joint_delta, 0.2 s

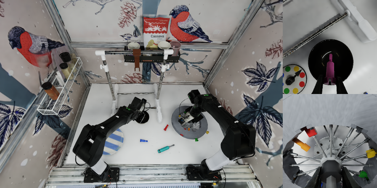R joints 10 95 79 -73 1 -112, 297 -261 131, 2 0 -100, 86 51 2, 32. L joints -33 94 66 -31 1 1, 343 82 115, 42 -28 -86, -55 -84 0, 18. Camera -93 87 894, 63 -2 -77, -1 -100 1

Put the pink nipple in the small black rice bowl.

R500500500500500500468 L500512480535502500482
